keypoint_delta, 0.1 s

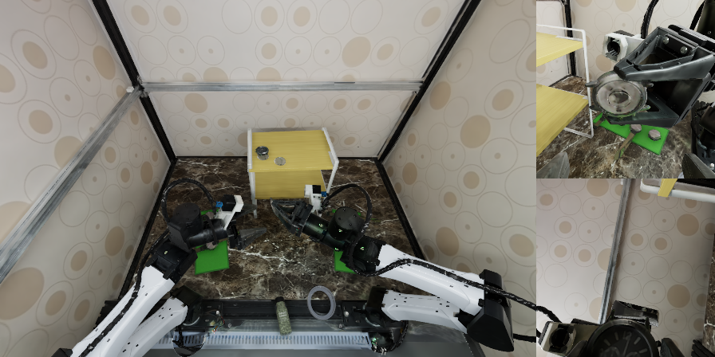R 29 521 327, -87 -5 49, 5 98 18, 47. L -27 541 302, 94 8 33, 34 -7 -94, 77. Camera 876, 1 77 64, 100 -1 0

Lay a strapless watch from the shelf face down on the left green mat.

R493502496511483503499472502 L507477502501488502494476509
